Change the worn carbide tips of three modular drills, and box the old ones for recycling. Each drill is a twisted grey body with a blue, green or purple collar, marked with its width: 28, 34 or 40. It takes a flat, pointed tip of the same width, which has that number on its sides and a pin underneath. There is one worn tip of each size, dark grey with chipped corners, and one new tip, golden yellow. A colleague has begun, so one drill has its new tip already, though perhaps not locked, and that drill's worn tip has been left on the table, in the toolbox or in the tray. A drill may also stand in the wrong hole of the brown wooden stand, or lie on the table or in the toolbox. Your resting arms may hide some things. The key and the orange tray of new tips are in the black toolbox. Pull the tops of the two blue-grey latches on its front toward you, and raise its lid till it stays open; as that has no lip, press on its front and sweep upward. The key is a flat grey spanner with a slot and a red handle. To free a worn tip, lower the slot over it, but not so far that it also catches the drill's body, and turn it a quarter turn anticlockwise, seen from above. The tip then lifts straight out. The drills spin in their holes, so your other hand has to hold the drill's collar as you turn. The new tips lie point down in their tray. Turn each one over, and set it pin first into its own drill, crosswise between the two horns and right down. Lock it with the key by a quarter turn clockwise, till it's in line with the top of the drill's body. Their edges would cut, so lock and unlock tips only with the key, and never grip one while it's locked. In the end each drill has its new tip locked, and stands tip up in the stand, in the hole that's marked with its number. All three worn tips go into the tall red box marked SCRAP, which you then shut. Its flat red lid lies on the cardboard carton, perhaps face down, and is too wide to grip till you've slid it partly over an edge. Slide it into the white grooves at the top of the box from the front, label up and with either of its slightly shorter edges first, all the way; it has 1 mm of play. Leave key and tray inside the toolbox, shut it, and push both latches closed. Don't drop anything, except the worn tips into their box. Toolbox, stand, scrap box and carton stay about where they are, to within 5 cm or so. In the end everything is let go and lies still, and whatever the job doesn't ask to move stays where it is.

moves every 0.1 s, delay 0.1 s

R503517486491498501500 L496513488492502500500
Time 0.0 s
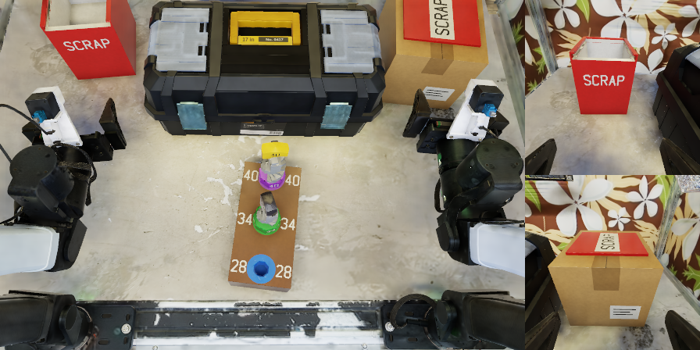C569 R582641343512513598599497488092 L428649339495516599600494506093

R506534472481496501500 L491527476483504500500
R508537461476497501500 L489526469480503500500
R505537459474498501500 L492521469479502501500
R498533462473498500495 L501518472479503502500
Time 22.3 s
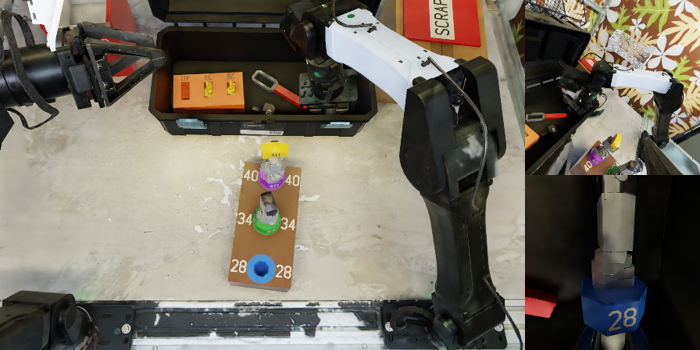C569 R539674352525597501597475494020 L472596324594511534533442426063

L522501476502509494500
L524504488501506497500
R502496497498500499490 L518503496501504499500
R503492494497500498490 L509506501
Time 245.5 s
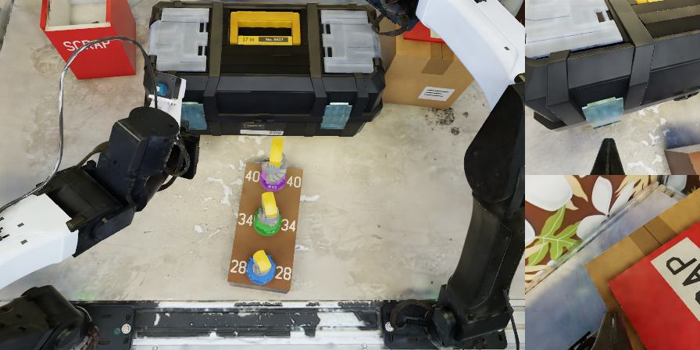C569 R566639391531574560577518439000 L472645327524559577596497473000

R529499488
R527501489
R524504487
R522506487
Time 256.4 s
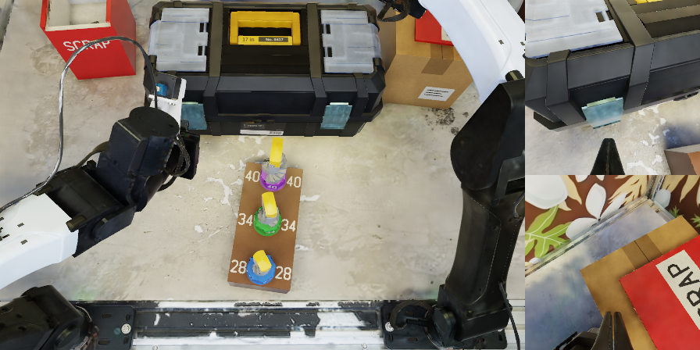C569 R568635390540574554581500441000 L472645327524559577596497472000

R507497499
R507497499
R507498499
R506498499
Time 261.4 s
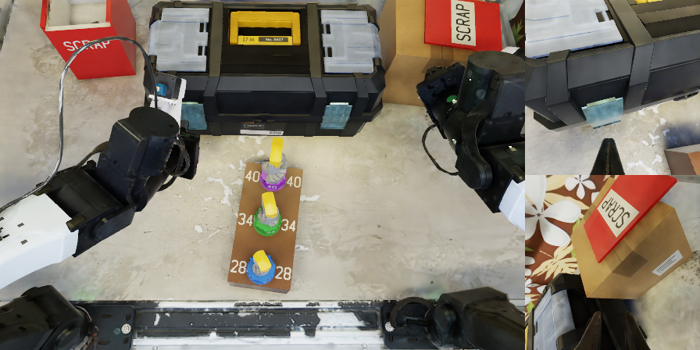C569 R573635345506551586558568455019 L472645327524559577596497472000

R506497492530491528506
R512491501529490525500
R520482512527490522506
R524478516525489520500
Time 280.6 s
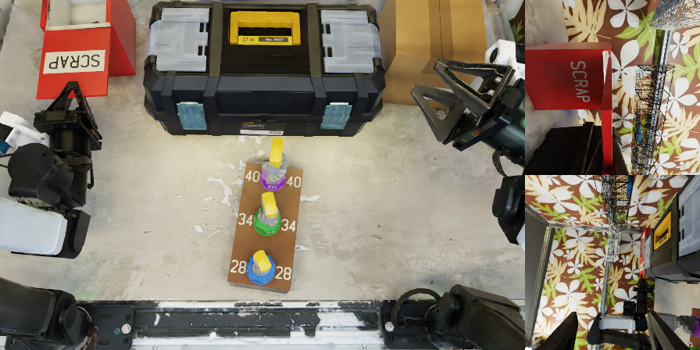C569 R554605327417492555497599509060 L427639344490496599500400496005

L496505500
L496504500
L496503500
L497501500
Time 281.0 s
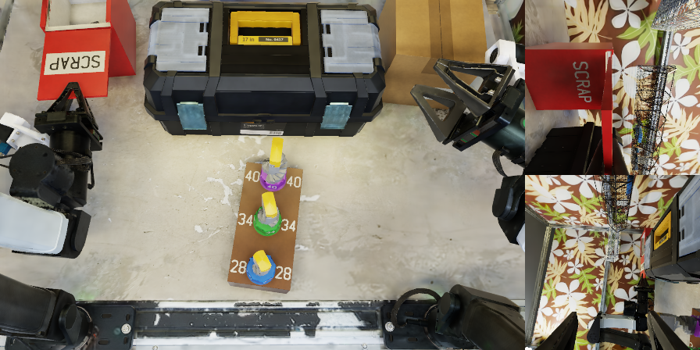C569 R554605327417492555497599509060 L427640344489496599499400496005

L498501500
hold
hold
hold
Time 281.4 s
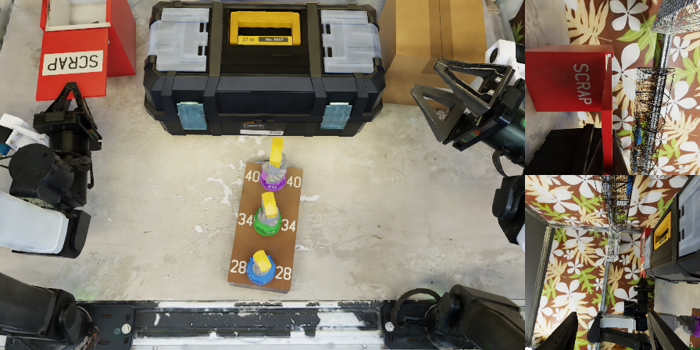C569 R554605327417492555497599509060 L426640344488496599499400496005

hold
L500501502
L500501504
L500501507
L501500508
L501500506
L501500503
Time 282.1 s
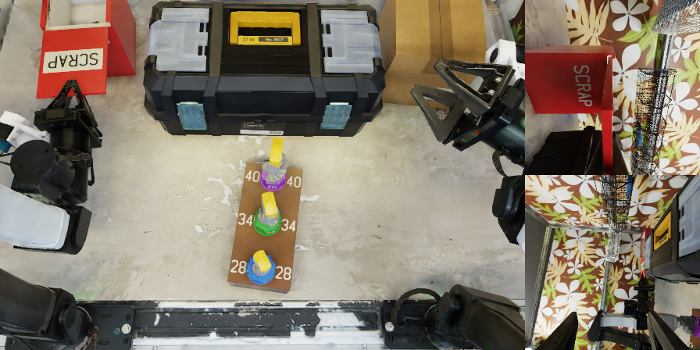C569 R554605327417492555497599510060 L426641346488497599499400496005

hold
L501499501
L501499503
L501499505
L500500506
L500501507
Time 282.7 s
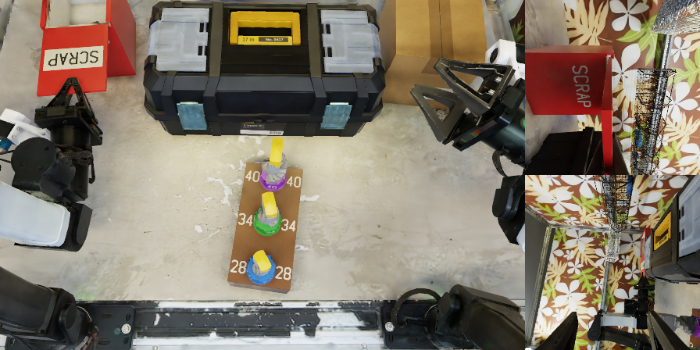C569 R554605327417492555497599509060 L426640347488496599499400496005

L500502506
L501501506
L501501505
L501501504
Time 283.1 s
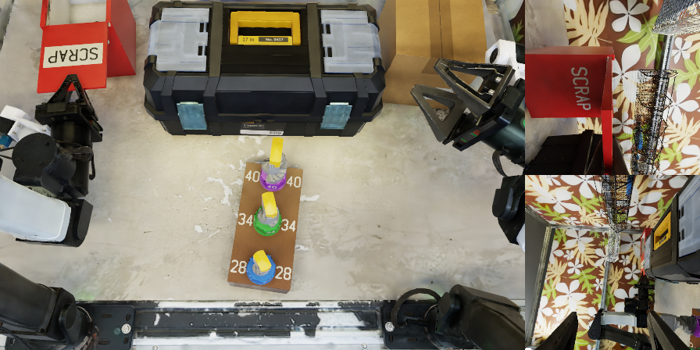C569 R554605327417492555497599509060 L426640348487496599499400496005

L501501503
L501501502
L501501502
L501501502
L501501502
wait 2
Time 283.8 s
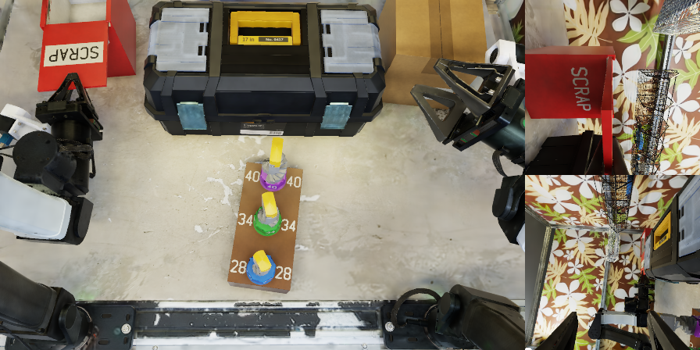C569 R554605327417492555497599509060 L426641349487496599499400496005

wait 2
L500501503
L500501506
L499500510
L499501511
L498501512
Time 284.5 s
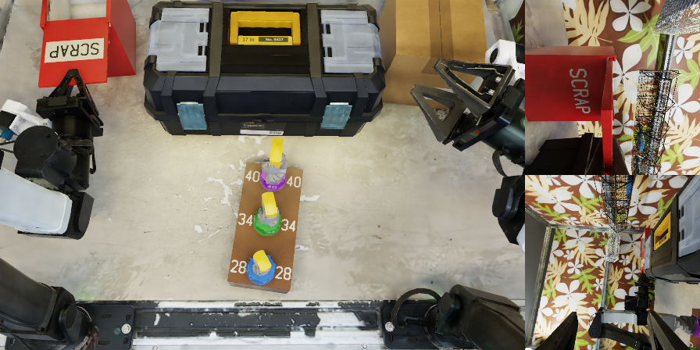C569 R554605327417492555497599509060 L426641352487496599499400496005

L498500512
L499500508
L500501503
hold
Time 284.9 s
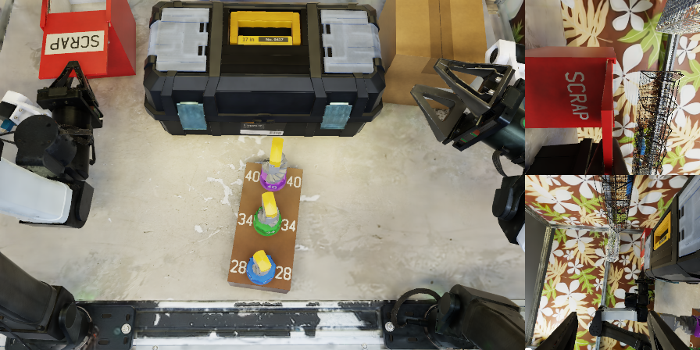C569 R554605327417492555497599509060 L425641355488496599499400496005

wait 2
L500501503
L499501506
L499501510
L499501511
L498501512
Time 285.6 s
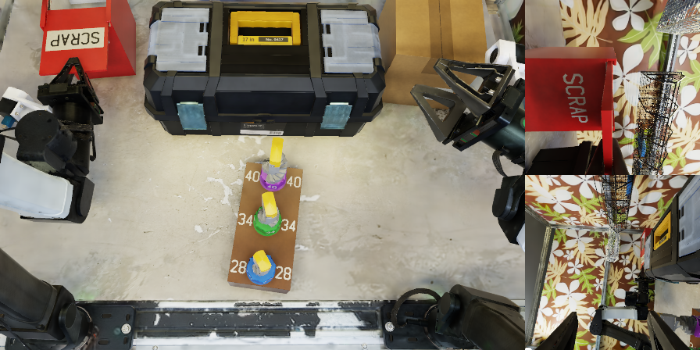C569 R554605327417492555497599509060 L425641357488496599499400496005

L498501512
L498500513
L498500513
L498500508
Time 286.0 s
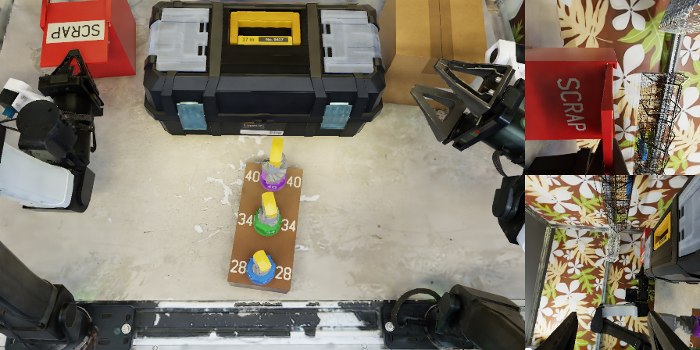C569 R554605327417492555497599509060 L424641362488496599499400496005

L499501504
hold
hold
L499501505
L498501510
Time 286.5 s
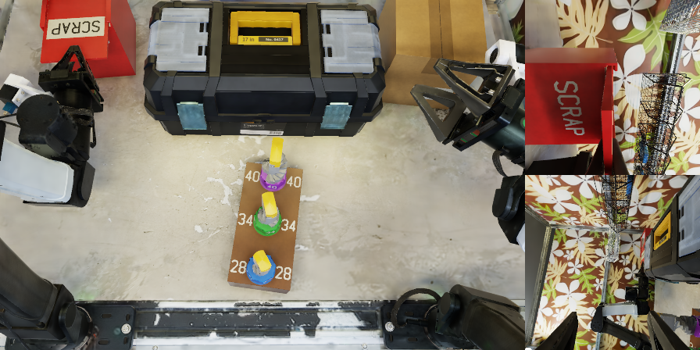C569 R554605327417492555497599509060 L424641363488496599499400496005

L497501514
L497501515
L498501515
L498501515
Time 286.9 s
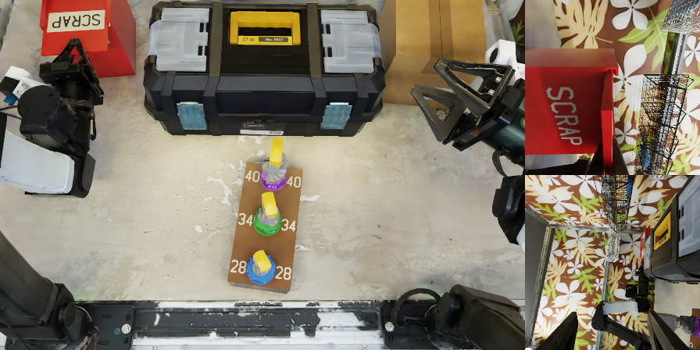C569 R554605327417492555497599509060 L424641368488496599499400496005

L497501514
L497501513
L498501509499499499524
L499501505500499499524
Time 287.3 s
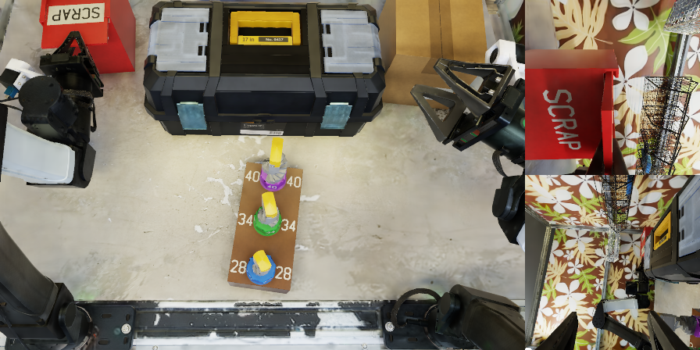C569 R554605327417492555497599509060 L423641371488496599499400496007

L499502502499499499517
L500507499
L500506499
L500507499
L501506491
L502504483499500500500
L503504475
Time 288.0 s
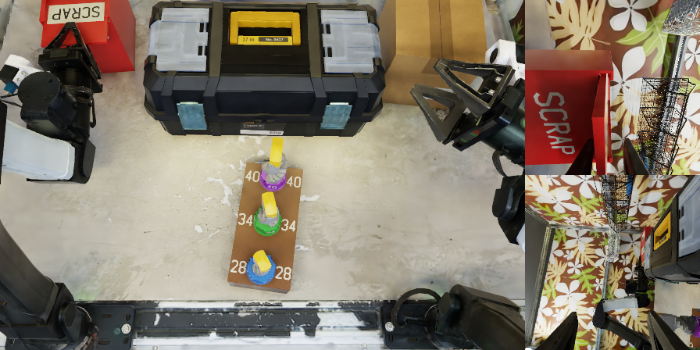C569 R554605327417492555497599509060 L423641371487496599498400496027

L504497472
L504490475503500500500
L504491478
L504490486502500500472
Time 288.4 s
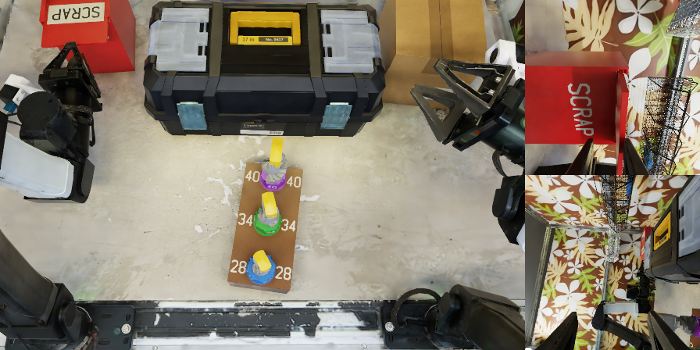C569 R554605327417492555497599509060 L423644364487499599498400498027

L504489491503500500472
L504487495503500500490
L504489496
L504490496
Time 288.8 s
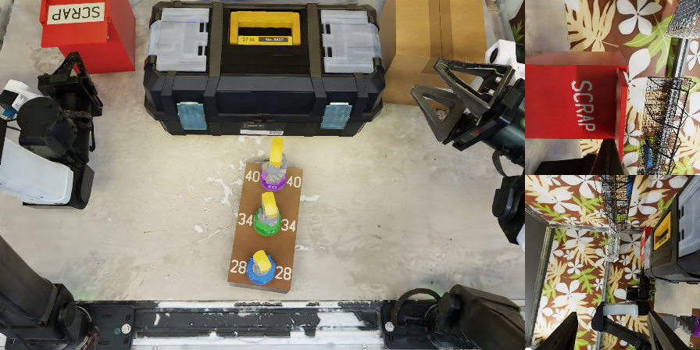C569 R554605327417492555497599509060 L423643362486499599498400499000

L503491496
L503493496
L502497498
hold
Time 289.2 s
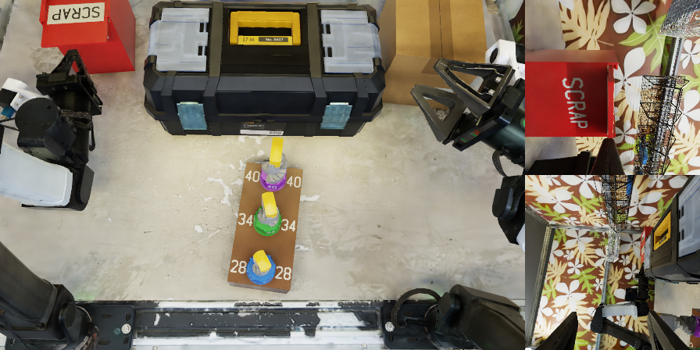C569 R554605327417492555497599509060 L424641361486497599498400496000

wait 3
L499502503
L499502506
L499502506
L499502506
L499502505
L499503505
L499503504
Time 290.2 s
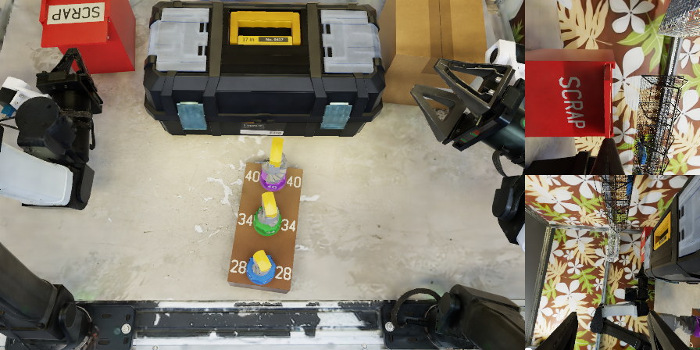C569 R554605327417492555497599509060 L424640362486496599498400496000

L500505503
L500504503
L500502505
L500500507501500500500
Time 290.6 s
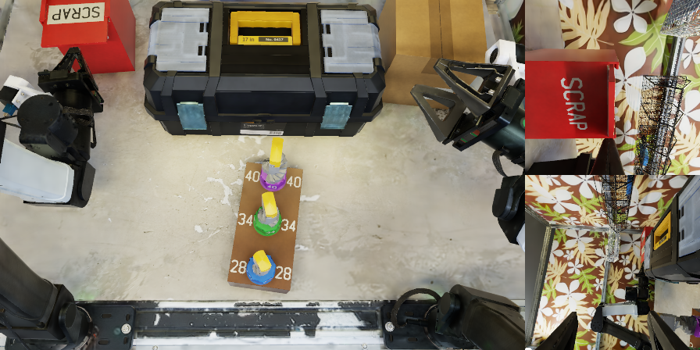C569 R554605327417492555497599509060 L424641363486497599498400497000

L500500508
L499501510
L498499512502499500500
L498498513
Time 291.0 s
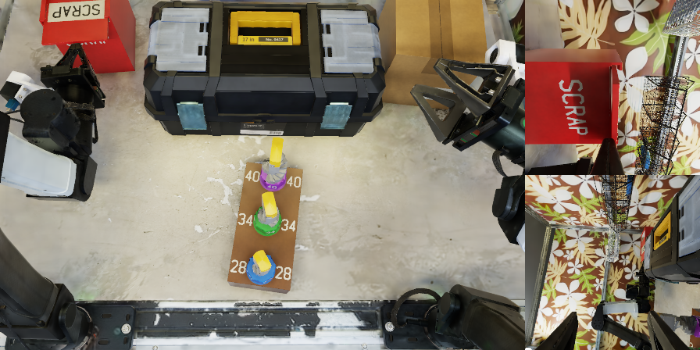C569 R554605327417492555497599509060 L424642367486496599498400496000

L497499514503499500500
L497499514
L497499514
L496496512503499500500
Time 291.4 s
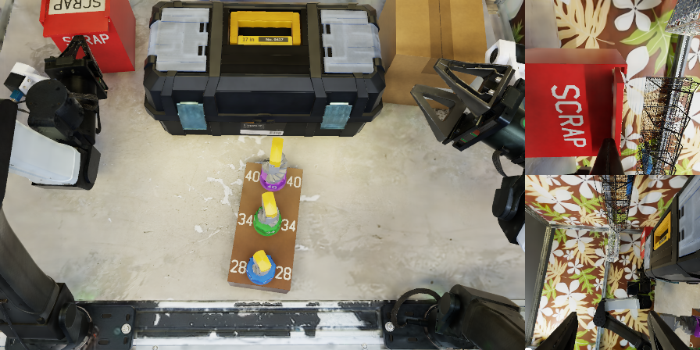C569 R554605327417492555497599509060 L424642371486495599498400495000

L496496511503499500500
L495496510503499500500
L495496509503499500500
L496495508503499500500
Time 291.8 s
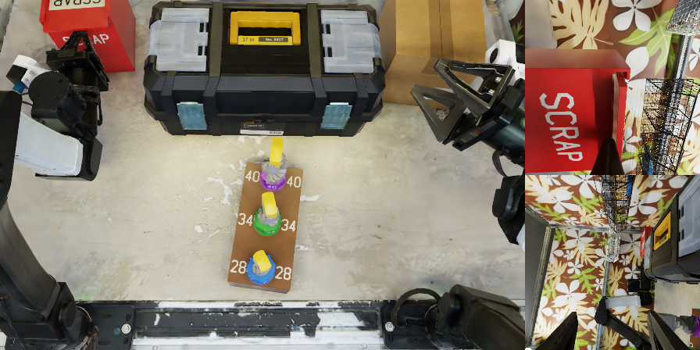C569 R554605327417492555497599509060 L424642375486494599498400493000

L496495508503499500500
L497495505503499500500
L497495503
L497495502
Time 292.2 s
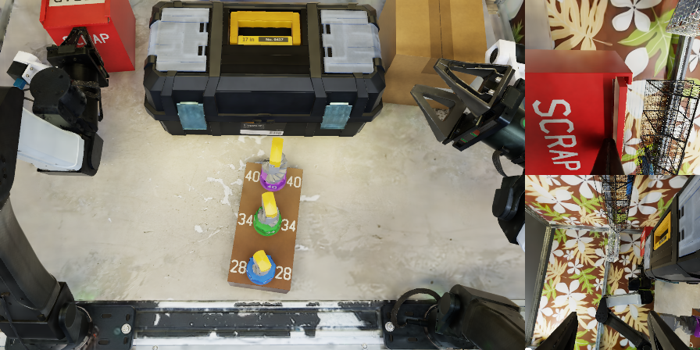C569 R554605327417492555497599509060 L423642377486493599498400493000

L497495502
L498495491501500500500
L499495480
L501495469499501500500
L502490462499501500500
L503481462502501500530
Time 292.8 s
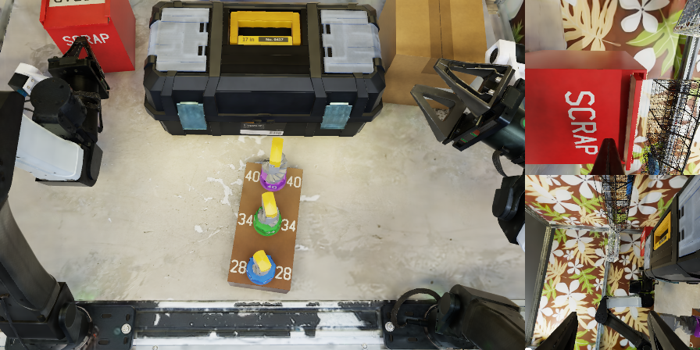C569 R554605327417492555497599509060 L423646371486498599498400498000

L504482463502501500530
L503488474501501500519
L502490485
L503491494
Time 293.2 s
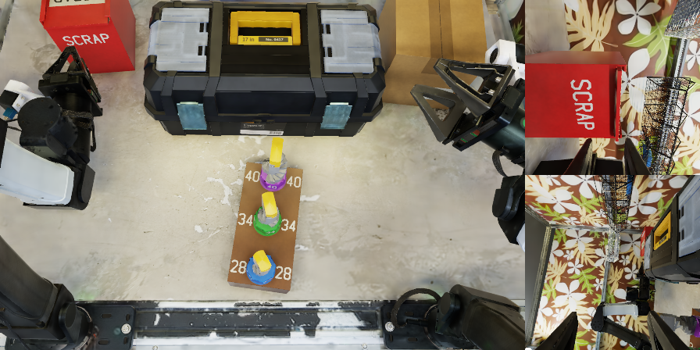C569 R554605327417492555497599509060 L423643362486498599498400498029

L503494495
L503494495
L503494495
L502495497
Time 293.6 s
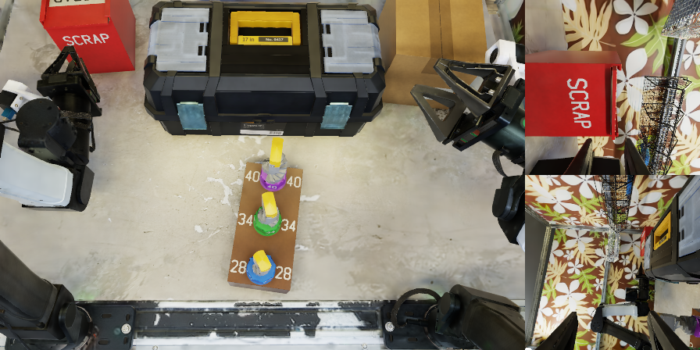C569 R554605327417492555497599509060 L423642361486497599498400497029

L501498498
hold
hold
hold
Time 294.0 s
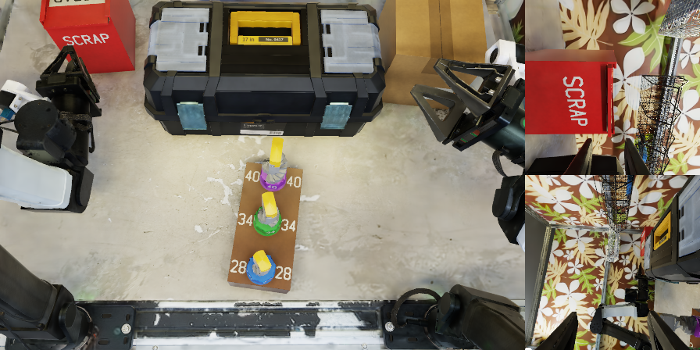C569 R554605327417492555497599509060 L424641360486497599498400497029

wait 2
L499500505501500500495
L499501509501500500495
L499500513501499500492
L498501517502499500495
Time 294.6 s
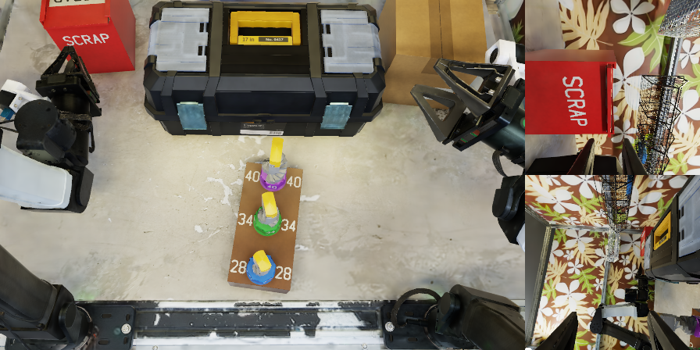C569 R554605327417492555497599509060 L424640361486496599498400496024

L497504518501499500492
L497507517500499500494
L497505517501499500492
L496504517501499500494
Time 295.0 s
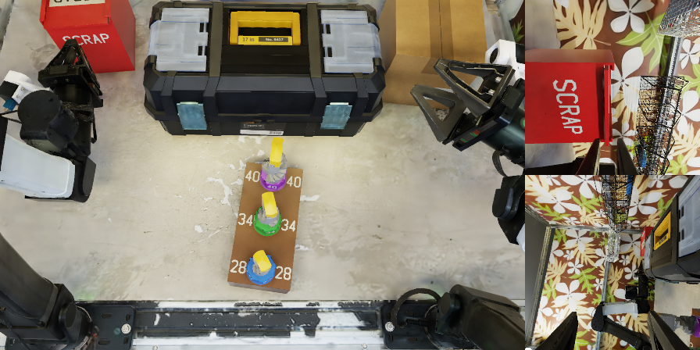C569 R554605327417492555497599509060 L424640365486495599498400494014

L496505517501499500494
L496505517
L496505517501499500492
L495506517501499500495
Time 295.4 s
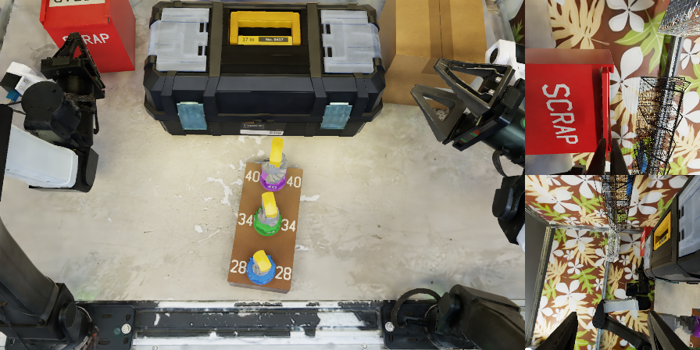C569 R554605327417492555497599509060 L424639370486493599498400492000

L496507513
L496507509
L496505505
L496505505
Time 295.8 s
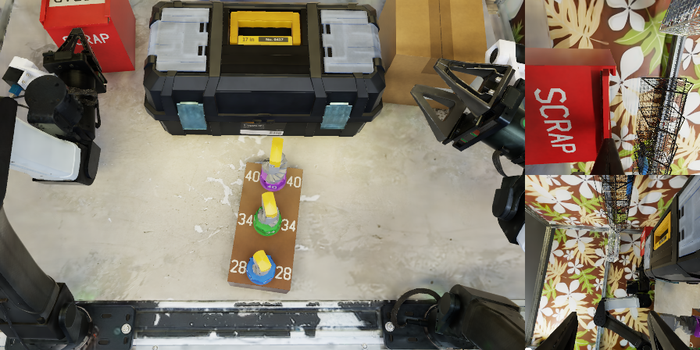C569 R554605327417492555497599509060 L424640372486492599498400492000

L496505505
L496505505
L496505506
L496503505
L497500506
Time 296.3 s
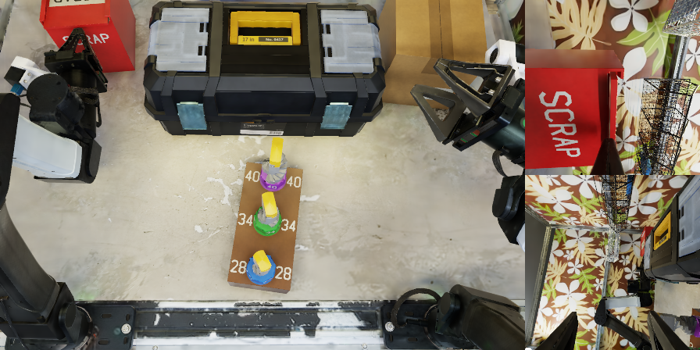C569 R554605327417492555497599509060 L423642374486493599498400493000

L497499506
L498499507501499500500
L498501508
L498501508501499500500
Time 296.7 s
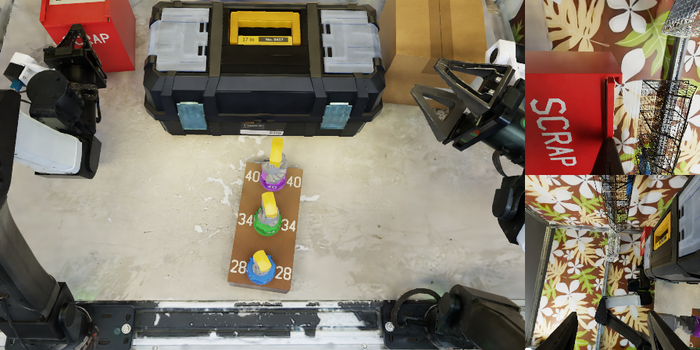C569 R554605327417492555497599509060 L423641375485492599498400491000

L498502508
L498502505
L499502504
L499502504
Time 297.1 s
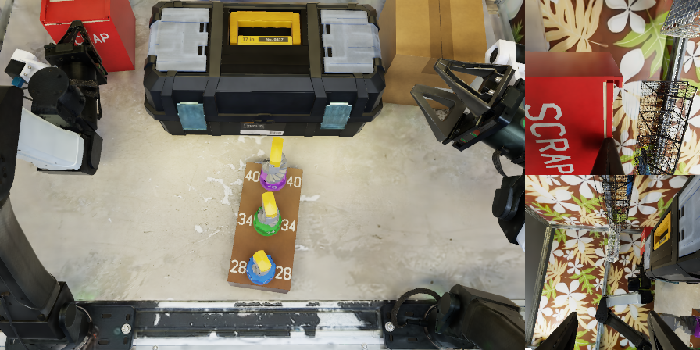C569 R554605327417492555497599509060 L423641377485490598498401490000

L498502504
L500502495
L501502486498501500500
L502502477497501500500
L503499471497501500500
L503489470499501500530
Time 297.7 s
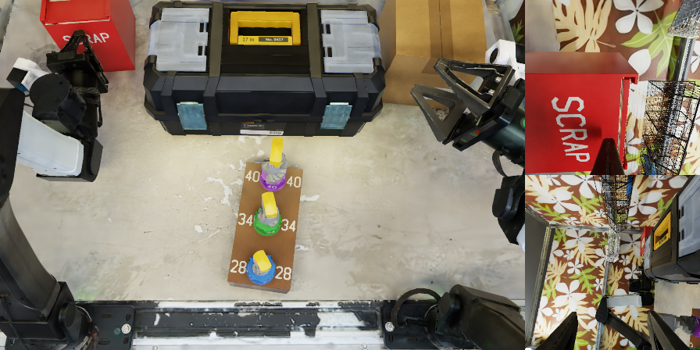C569 R554605327417492555497599509060 L423644373485495599498400495000

L504485471501501500530
L503488479501501500520
L503493488
L502493494
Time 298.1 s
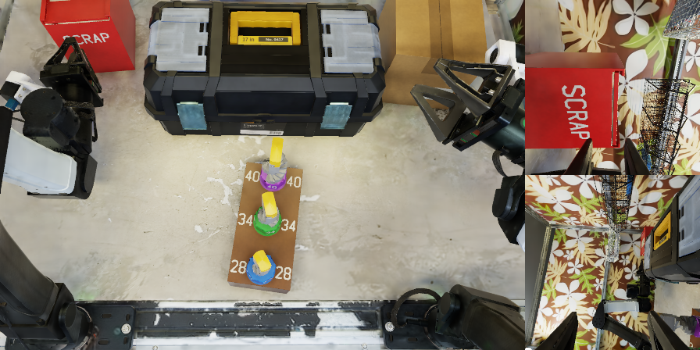C569 R554605327417492555497599509060 L423642366485496599498400496029

L502494495
L502494495
L502494495
L502494495
L502494497
L502497499
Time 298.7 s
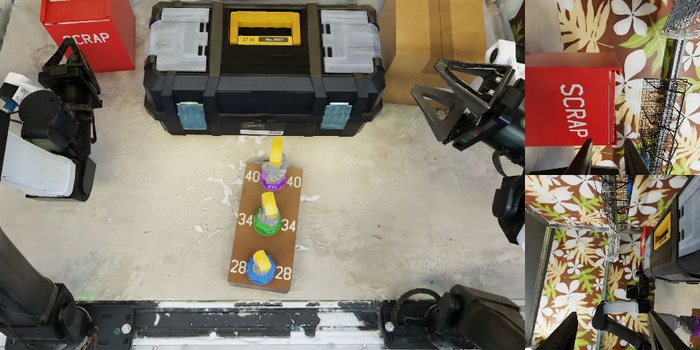C569 R554605327417492555497599509060 L423641365485496599498400495029

hold
hold
hold
hold
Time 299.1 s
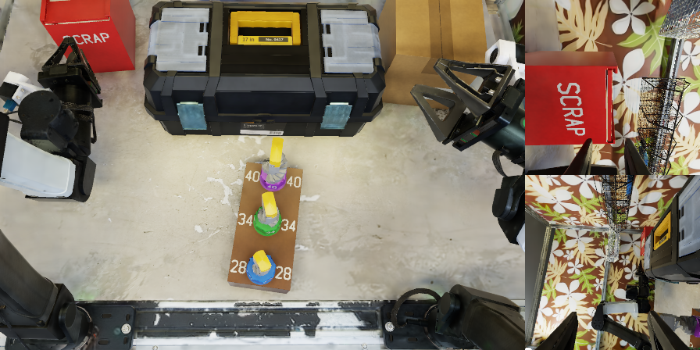C569 R554605327417492555497599509060 L423641365485495599498400495029

hold
hold
hold
hold
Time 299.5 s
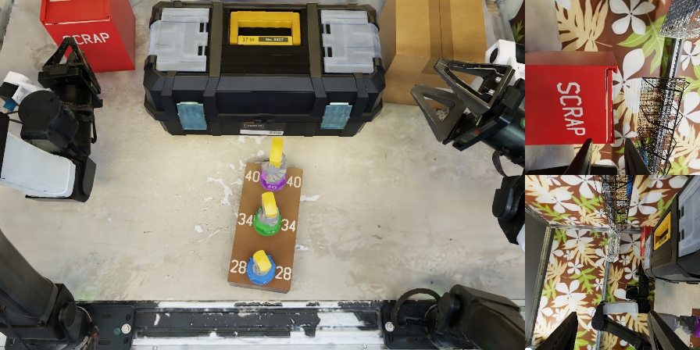C569 R554605327417492555497599509060 L423641365485495599498400495029

hold
hold
hold
hold
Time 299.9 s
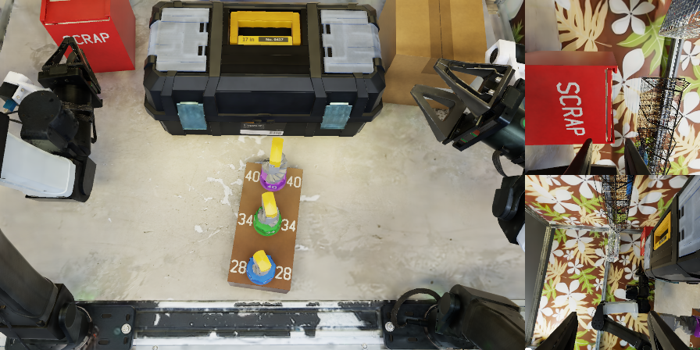C569 R554605327417492555497599509060 L423641365485495599498400495029

hold
hold
hold
hold
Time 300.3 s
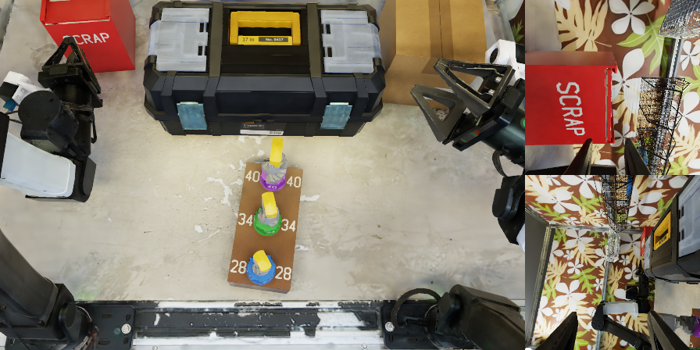C569 R554605327417492555497599509060 L423641365485495599498400495029

done
